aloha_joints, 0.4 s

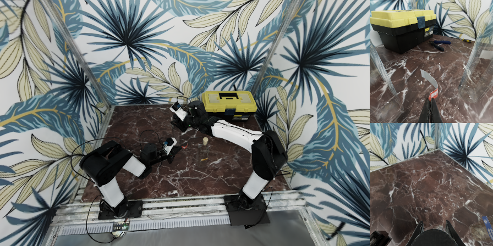R joints 35 97 72 -4 -19 -12, 377 34 222, 46 75 -47, 85 -52 0, 27. L joints -37 102 21 69 24 5, 273 10 104, 46 -87 -20, -88 -47 2, 2. Camera -118 2 813, 63 -3 -78, -5 -100 0
[-0.650, 1.776, 0.366, 1.204, 0.422, 0.080, 0.02, 0.617, 1.698, 1.252, -0.071, -0.332, -0.206, 0.29]

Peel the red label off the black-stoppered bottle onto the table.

[-0.651, 1.761, 0.352, 1.222, 0.446, 0.095, 0.00, 0.617, 1.698, 1.252, -0.071, -0.332, -0.206, 0.00]
